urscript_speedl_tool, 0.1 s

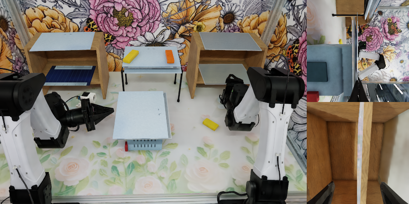R 346 554 759, 16 2 99, 1 100 -2, 71. L -144 523 544, 96 0 29, 0 -100 0, 0. Camera 664, 1 66 75, 100 -2 0

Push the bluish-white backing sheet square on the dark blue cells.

speedl(in_tool([0.000, 0.000, 0.000, 0.00, 0.00, 0.00]), a=5) # right
rq_move(57) # right
speedl(in_tool([-0.003, 0.000, 0.016, 0.00, 0.00, 0.00]), a=5) # left
rq_move(255) # left
